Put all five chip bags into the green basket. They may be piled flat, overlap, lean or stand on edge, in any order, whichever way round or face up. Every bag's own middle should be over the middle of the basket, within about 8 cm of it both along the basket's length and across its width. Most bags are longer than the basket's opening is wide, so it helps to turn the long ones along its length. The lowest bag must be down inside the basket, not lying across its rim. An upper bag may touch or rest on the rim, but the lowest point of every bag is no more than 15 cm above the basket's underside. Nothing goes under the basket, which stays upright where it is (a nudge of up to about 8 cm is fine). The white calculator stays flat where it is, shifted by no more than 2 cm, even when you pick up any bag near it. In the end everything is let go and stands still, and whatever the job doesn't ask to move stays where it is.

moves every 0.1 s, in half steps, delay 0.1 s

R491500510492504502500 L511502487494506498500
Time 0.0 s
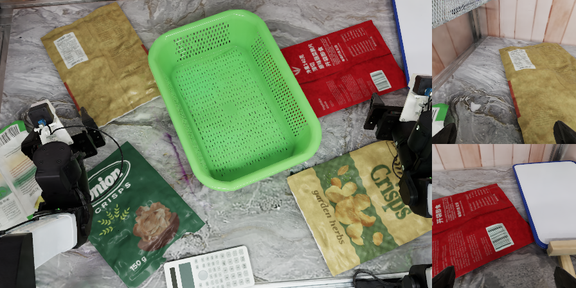C570 R592687346513538592599497488088 L417683335464529589593501537088

R485500519486510503500 L519504473486510495500
R466496544470522506486 L543506440470522492489
R455490564460532508486 L563508413457534488489
R442498579439544515477 L588524380435548487482
R442524573419556518485 L606552353414556490488
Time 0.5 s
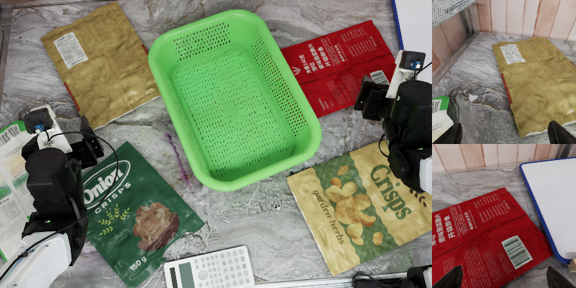C570 R584682357516547587598499482071 L422678327473536589596501529075

R453556554413558519477 L617574336398562495482
R462574528411556519485 L619574322390566500488
R484598499423548514491 L603578327398560505483
R497604484435538511500 L587578336405552509489
R510604468454524504500 L557588373427538512494
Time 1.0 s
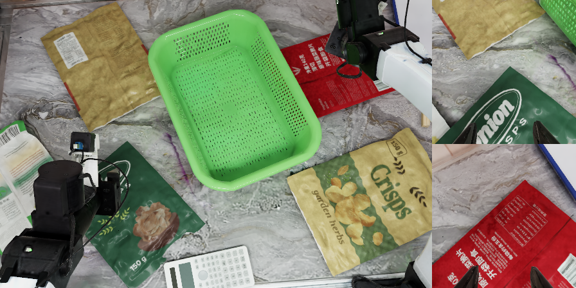C570 R572686379526578557590502456045 L444683304504575566599503490048

R511596475470514502500 L539584410447526511500
R511572481484508501500 L516578455470512506500
R507556490492506500500 L505580480482504503500
R506542494496504500500 L500562496492500502500
R506536498 L505540510
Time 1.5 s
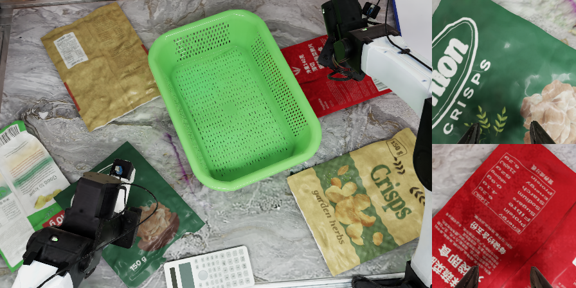C570 R572699376528586543587497451045 L451700290507592539596504473045

R506528496 L505520514506500496500
R506526496 L504520508
R506526494494504498500 L502516502
R506526492494502498500 L502514498
R506524492494502498500 L500514496
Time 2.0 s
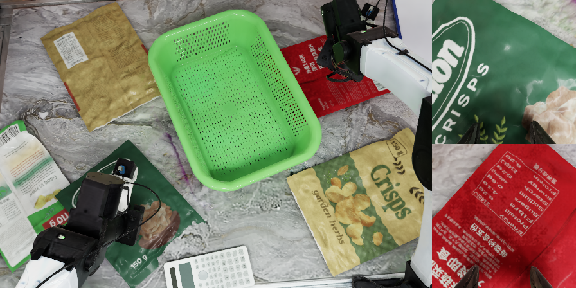C570 R572700376527586544587498450045 L452702293508590543596504473045

R506524492494502498500 L500514492
R506522492494502498500 L500516492
R506520492494502498500 L499516490
R506520492494502498500 L499514490
R506520492494502498500 L499514490
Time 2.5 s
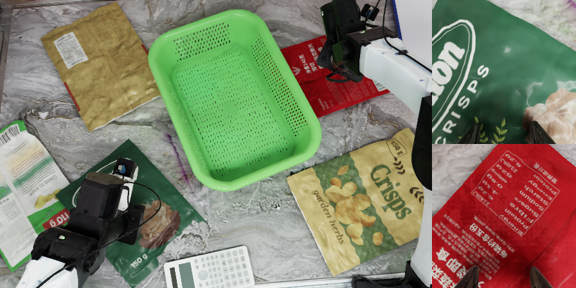C570 R572701376528586543587498450045 L452702293509589544596504474045

R506518492 L499514490
R506518492 L499514490
R506518492 L499514490
R506518492 L499514488
R506518492 L499514488
R506518492 L499514488
R506518492 L499514488
R506518492 L499514488
R504508496496500498460 L498506494498500500460
R500496500498500496460 L500496500500500500460
R498498498496500498477 L498500494496500500476
R498498494 L495506484492500502500
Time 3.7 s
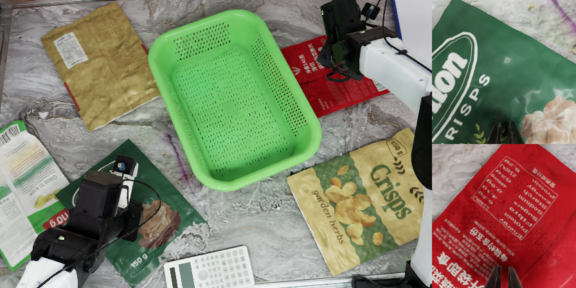C570 R572700377529585545586498449006 L452701295510588547596503474006

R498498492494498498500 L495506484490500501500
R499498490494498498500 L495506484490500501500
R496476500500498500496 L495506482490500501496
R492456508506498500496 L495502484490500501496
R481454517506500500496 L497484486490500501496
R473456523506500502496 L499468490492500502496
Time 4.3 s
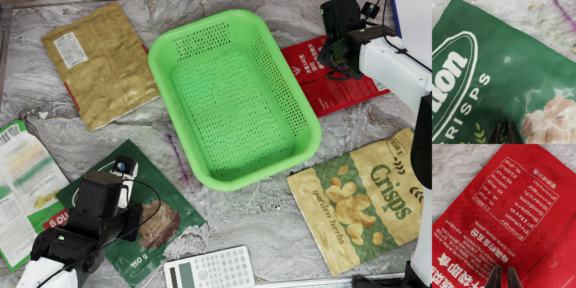C570 R572700377529585544586497449006 L452701295510588546596503474005

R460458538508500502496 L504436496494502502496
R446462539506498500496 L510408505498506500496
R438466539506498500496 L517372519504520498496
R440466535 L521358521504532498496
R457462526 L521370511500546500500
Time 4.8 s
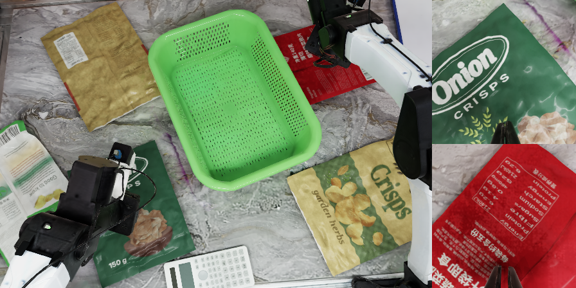C570 R564699384528585544586498449006 L453686297511589543595503470000

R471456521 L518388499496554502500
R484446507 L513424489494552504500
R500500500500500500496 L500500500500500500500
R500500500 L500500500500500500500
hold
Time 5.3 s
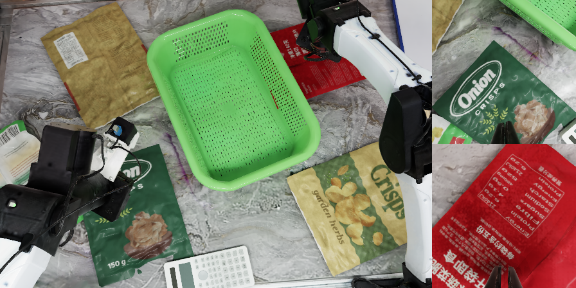C570 R561699386529586542586496449006 L455671299518590539588502453000

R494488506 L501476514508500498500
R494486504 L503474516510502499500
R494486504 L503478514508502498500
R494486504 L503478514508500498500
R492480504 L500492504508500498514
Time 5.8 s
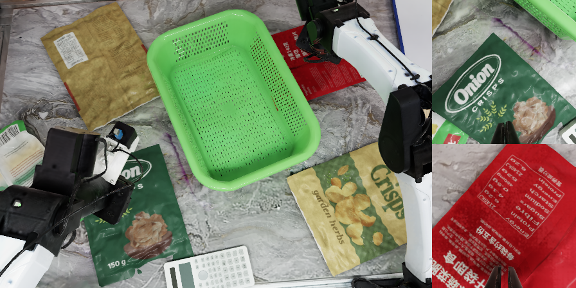C570 R562700386529586542586496449006 L455673298518591538589502454000

R494474504 L496510492508498498506
R496458504 L491544474506498500536
R496442504504500504496 L486576461506496500530
R496428504502500504496 L488598469504494500525
R496418504502500502496 L491604485506492500506
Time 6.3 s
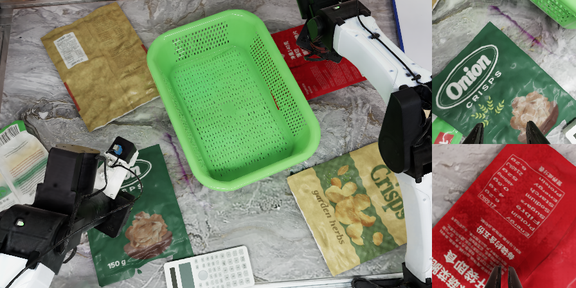C570 R562697386529586542586496449006 L454680293518591538589502454039

R496426502498498502496 L499590512510494501500
R498444498 L502578530512494499500
R500470492494500502496 L506552538516496499500
R499486488494498502496 L506540536516496499500
R499488490 L505524528514496499500
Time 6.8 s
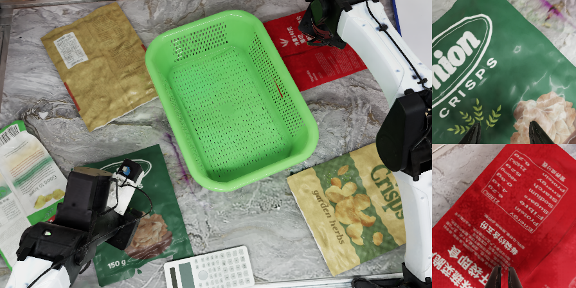C570 R561688387529586542586496449006 L453698291516592537589502455043

R496484496 L503514522512496499500
R496484498 L501506516510496499500
R496482498 L499506510506496500500
R498482500 L500506504
R498482502 L500508502
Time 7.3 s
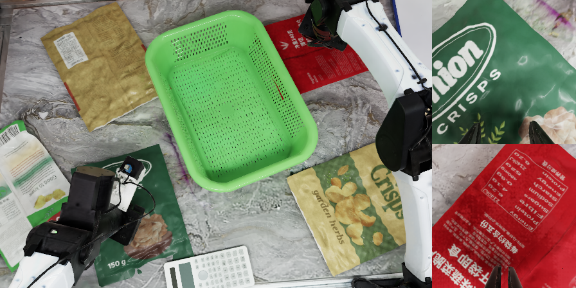C570 R561689386528587539586495450006 L454700294517590541590503456043

R498482504 L500508502
R498482504 L498506500
R498482504 L498504500
R500484504
R500484504
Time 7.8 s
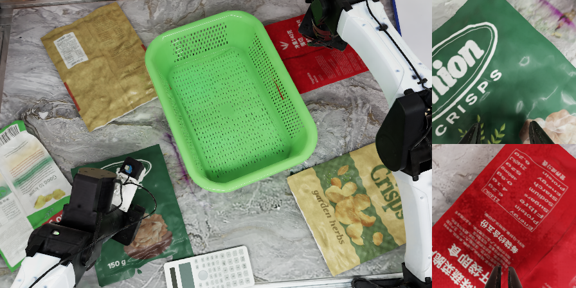C570 R561688386528588539586495450006 L454701294516590542590504457043

R500486504
R498488502
R498488502
R500490502
R502490502
R500490502
R500490502
R500494502
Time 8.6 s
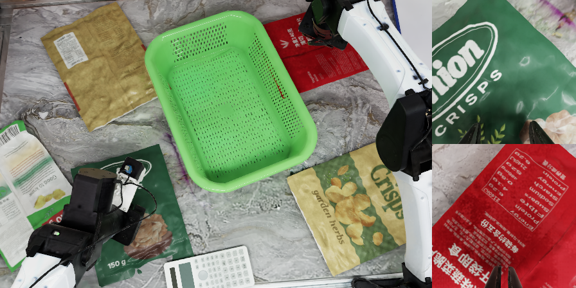C570 R560687386527587540586496450006 L454701294516589542590504457043

hold
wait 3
R510502501 L500490500
R520502501502500498496 L500478500
R548502501 L496448498
R574506500502502496496 L494420502
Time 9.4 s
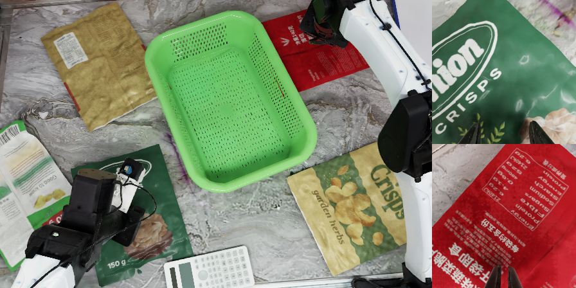C570 R561686387527587542587497450006 L453700293516590541590504457043

R590498497 L490398505
R592488495 L482398499
R567464485 L476440491494502502500
R541446478 L479478487490504501500
R516428469 L487532485490506499500
